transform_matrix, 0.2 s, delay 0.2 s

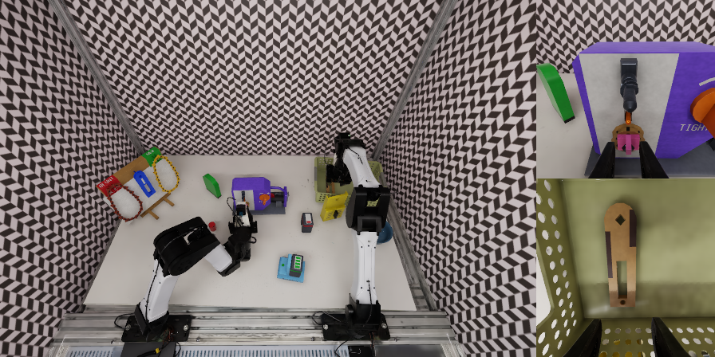R 510 -323 79, 14 -2 -99, -13 -99 0, 46. L 383 53 83, 100 4 -8, 4 -100 0, 20. Camera -111 -40 878, 63 0 -78, -1 -100 0
right matrix: 0.983 -0.127 0.136 0.510 -0.125 -0.992 -0.021 -0.323 0.138 0.004 -0.990 0.079; gripper: 0.046
left matrix: 0.080 0.038 0.996 0.383 0.007 -0.999 0.037 0.053 0.997 0.004 -0.080 0.083; gripper: 0.020

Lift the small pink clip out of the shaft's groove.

right matrix: 0.983 -0.127 0.135 0.510 -0.125 -0.992 -0.019 -0.323 0.136 0.002 -0.991 0.079
left matrix: 0.107 0.039 0.993 0.392 -0.001 -0.999 0.039 0.053 0.994 -0.005 -0.107 0.076; gripper: 0.021
